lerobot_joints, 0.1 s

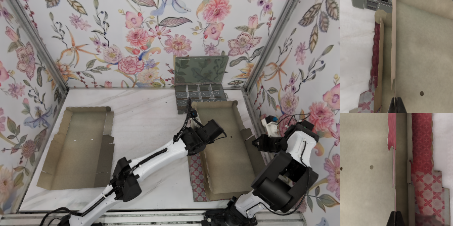R joints -49 89 66 -61 -35 -40, 260 -459 149, 51 32 -80, -3 -92 -39, 2. L joints -65 151 153 -56 -26 -64, 329 -231 146, 62 -29 -73, -1 -93 36, 2. Camera -108 -28 900, 60 -8 -79, -11 -99 2
{"right_j1.pos": -49.2, "right_j2.pos": 88.8, "right_j3.pos": 65.9, "right_j4.pos": -60.8, "right_j5.pos": -35.4, "right_j6.pos": -39.8, "right_grip.pos": 2, "left_j1.pos": -65.3, "left_j2.pos": 151.3, "left_j3.pos": 152.8, "left_j4.pos": -55.9, "left_j5.pos": -25.6, "left_j6.pos": -63.7, "left_grip.pos": 2}

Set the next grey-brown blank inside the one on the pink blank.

{"right_j1.pos": -48.8, "right_j2.pos": 89.2, "right_j3.pos": 62.7, "right_j4.pos": -57.0, "right_j5.pos": -35.1, "right_j6.pos": -39.5, "right_grip.pos": 0, "left_j1.pos": -65.4, "left_j2.pos": 150.4, "left_j3.pos": 146.7, "left_j4.pos": -52.0, "left_j5.pos": -25.6, "left_j6.pos": -64.4, "left_grip.pos": 0}
